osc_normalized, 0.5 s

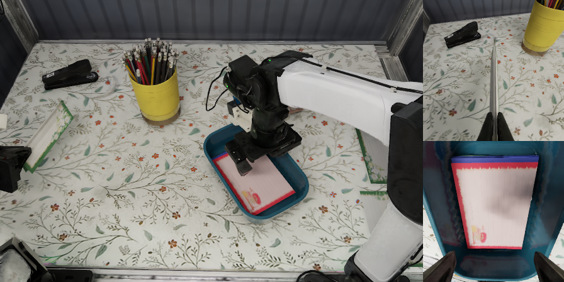R 243 -126 103, -1 1 -100, 51 -86 -1, 88. L 234 359 143, 83 -23 -50, -26 -97 1, 4. Camera -129 -41 704, 57 3 -82, 2 -100 -2

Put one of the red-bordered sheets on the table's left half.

[-0.006, 0.000, -0.002, 0.000, 0.000, 0.000, -1.00, 0.000, 0.000, 0.000, 0.000, 0.000, 0.000, 1.00]
